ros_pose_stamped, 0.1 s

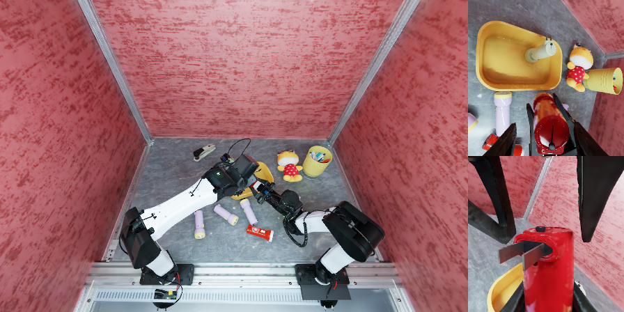R 319 -32 187, 69 72 3, 63 -63 45, 36. L 299 -1 241, 58 -32 -75, 32 -76 57, 54. Camera -114 61 901, 63 -2 -78, 0 -100 2
right_pose: {position: {x: 0.3194, y: -0.0317, z: 0.1867}, orientation: {x: -0.559, y: -0.414, z: -0.708, w: 0.120}}
right_gripper: {position: 0.0357}
left_pose: {position: {x: 0.2994, y: -0.0015, z: 0.2415}, orientation: {x: 0.902, y: 0.247, z: 0.253, w: 0.247}}
left_gripper: {position: 0.0538}

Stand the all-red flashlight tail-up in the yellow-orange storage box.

right_gripper: {position: 0.0000}
left_pose: {position: {x: 0.3040, y: -0.0108, z: 0.2344}, orientation: {x: 0.920, y: 0.207, z: 0.242, w: 0.228}}
left_gripper: {position: 0.0544}
